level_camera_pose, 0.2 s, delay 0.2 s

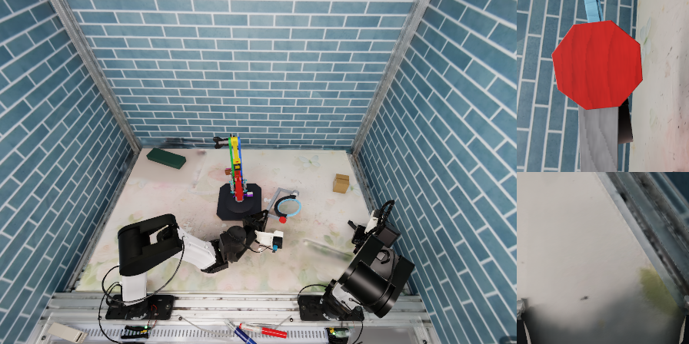R 423 817 407, 30 61 73, 92 2 -39, 48. L 34 721 422, 58 9 81, 7 98 -16, 12. Camera 861, 1 76 65, 100 -1 0
R606704352530561573592502461048 L508680355558509581507598484012

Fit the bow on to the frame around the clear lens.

R606704352530561573592502461046 L508680355558509581507598484000
